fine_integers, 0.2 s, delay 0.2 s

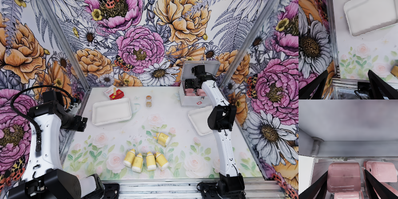R 651 -266 119, 63 0 -77, -1 -100 -1, 77. L 260 427 219, 31 14 -94, -6 -98 -17, 93. Camera -62 58 798, 65 -1 -76, -1 -100 0
65109,-26621,11915,-29559,104,-10536,7673,26048,42707,21907,-29453,1329,-4612,9288

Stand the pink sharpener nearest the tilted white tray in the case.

64900,-26910,8249,-29896,75,-9631,5962,26058,42706,21935,-29461,1314,-4610,9300
